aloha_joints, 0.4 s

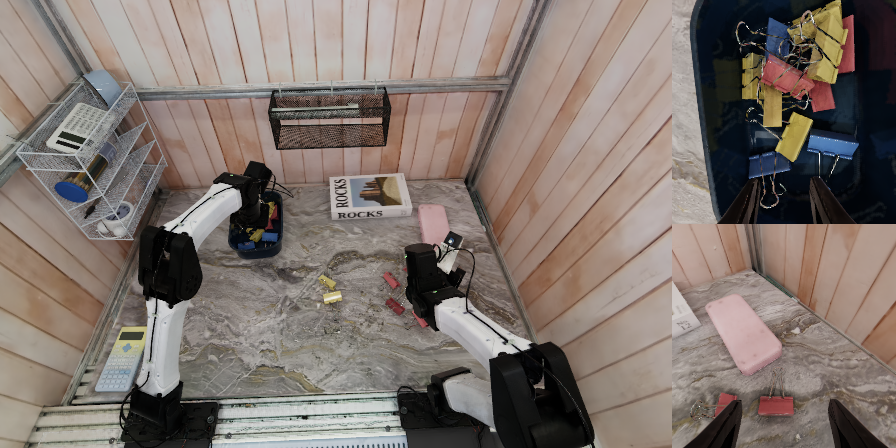R joints 12 66 27 0 46 28, 309 -358 134, 68 -57 -46, -64 -77 1, 62. L joints -20 133 120 -62 -16 -16, 499 170 94, 34 17 -93, 0 -98 -18, 34. Camera -142 -72 857, 64 -1 -77, -4 -100 -2
[-0.348, 2.313, 2.093, -1.079, -0.274, -0.286, 0.39, 0.215, 1.150, 0.473, 0.008, 0.794, 0.491, 0.70]

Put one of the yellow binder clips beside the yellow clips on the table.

[-0.330, 2.327, 2.125, -1.055, -0.298, -0.241, 0.37, 0.215, 1.150, 0.473, 0.008, 0.794, 0.491, 0.70]
